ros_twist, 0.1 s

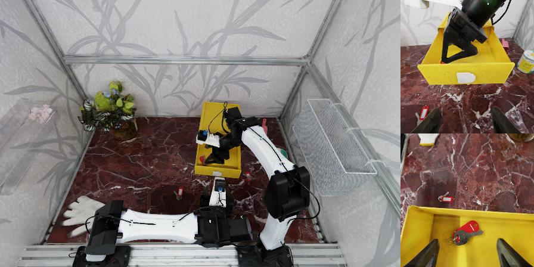R 340 -93 210, 2 65 -76, 100 -4 -1, 73. L 179 -120 221, 93 -10 -35, -11 -99 -1, 64. Camera -108 -49 898, 63 -1 -78, 0 -100 1

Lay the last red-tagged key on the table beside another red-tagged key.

right_twist: {linear: {x: 0.001, y: 0.002, z: -0.021}, angular: {x: 0.02, y: -0.03, z: 0.00}}
right_gripper: {position: 0.074}
left_twist: {linear: {x: 0.000, y: 0.000, z: 0.000}, angular: {x: 0.00, y: 0.00, z: 0.00}}
left_gripper: {position: 0.065}
